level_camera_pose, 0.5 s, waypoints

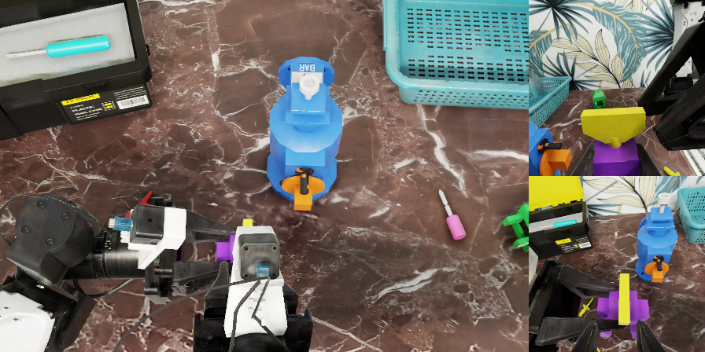R -29 613 168, -12 47 87, 99 13 7, 35. L -39 651 204, 100 -2 0, 0 5 -100, 32. Camera 857, -1 91 41, 100 1 0
R493653292488547587599513507035 L490663301600498500500505400032

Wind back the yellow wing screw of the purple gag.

R494653297490544589599514504034 L490663301600498499499506400000
